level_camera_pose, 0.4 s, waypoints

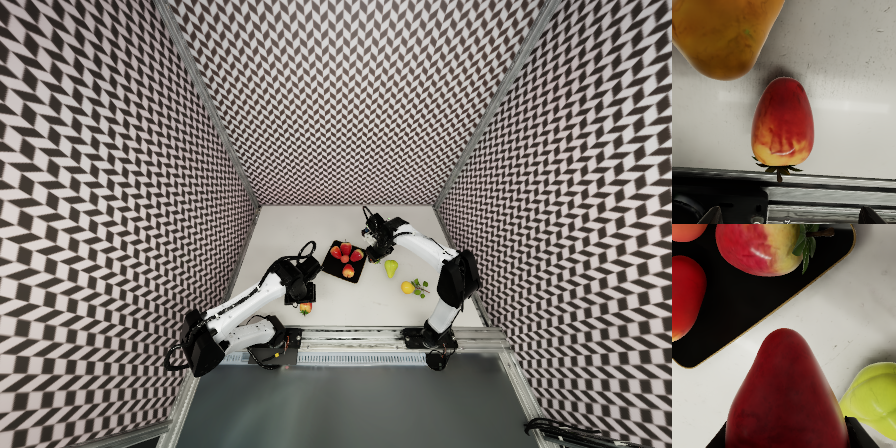R 169 756 414, -10 99 5, 85 6 52, 47. L -135 761 236, 3 100 2, 99 -3 10, 66. Camera 882, -1 78 63, 100 1 0
R542689354490599505585506552047 L466690309503600502599497510066

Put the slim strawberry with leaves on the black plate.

R533686357483598508564505576044 L466691309500600500600500509066
